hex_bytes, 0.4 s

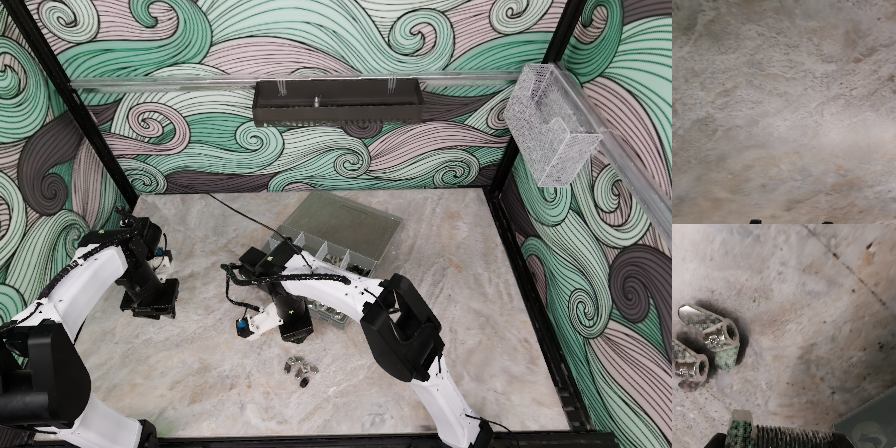R -101 807 378, 2 100 -2, -32 2 95, 51. L -385 764 395, 0 100 -2, 100 0 6, 31. Camera 881, -1 76 65, 100 2 0

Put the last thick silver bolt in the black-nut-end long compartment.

8047FE7F37E380480AE4F800800800800800800AD1
